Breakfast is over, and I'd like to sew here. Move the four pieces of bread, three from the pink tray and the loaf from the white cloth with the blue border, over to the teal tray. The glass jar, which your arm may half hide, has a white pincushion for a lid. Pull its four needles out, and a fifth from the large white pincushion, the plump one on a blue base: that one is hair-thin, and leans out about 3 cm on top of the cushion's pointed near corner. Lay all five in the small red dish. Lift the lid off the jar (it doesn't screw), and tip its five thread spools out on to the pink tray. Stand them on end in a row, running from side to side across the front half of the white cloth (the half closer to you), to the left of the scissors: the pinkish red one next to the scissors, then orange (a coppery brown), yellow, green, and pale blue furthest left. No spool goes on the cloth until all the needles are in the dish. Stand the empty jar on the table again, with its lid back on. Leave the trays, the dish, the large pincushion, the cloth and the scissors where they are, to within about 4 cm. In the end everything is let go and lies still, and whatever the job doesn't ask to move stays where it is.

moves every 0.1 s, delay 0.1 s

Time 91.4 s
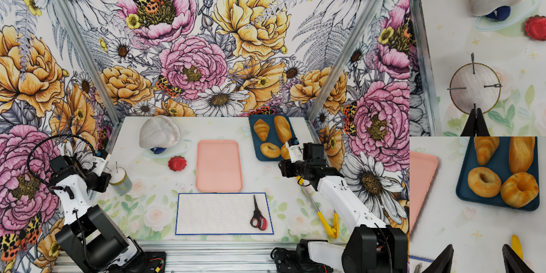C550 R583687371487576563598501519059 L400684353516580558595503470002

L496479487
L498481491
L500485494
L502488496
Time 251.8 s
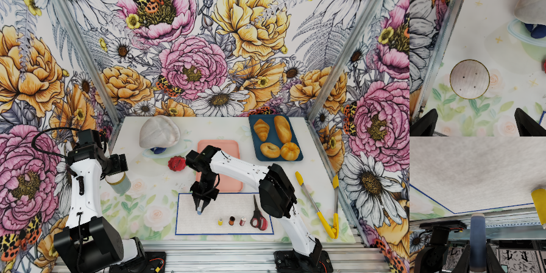C550 R489698321474580445592503462018 L407673356486592537595501531092

R495514488496503499500
R497512491497503500500
R498509494497502500500
R499508494
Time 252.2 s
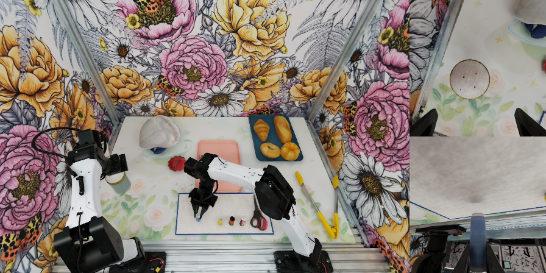C550 R487703318473578444592503460018 L407673356486592537595501531092

R499503495
R501505494
R502507494497501498500
R503509494497501498500
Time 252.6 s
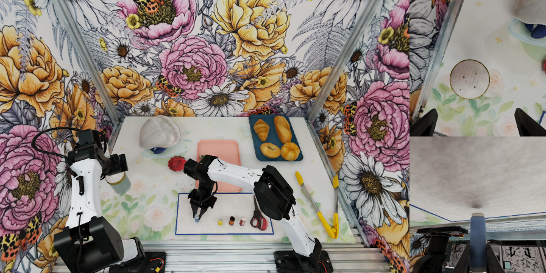C550 R486704318472578445591505460018 L407673356486592537595501531092

R504508495497501498500
R503505495497501498500
R503502495497500498500
R503501495497500498500
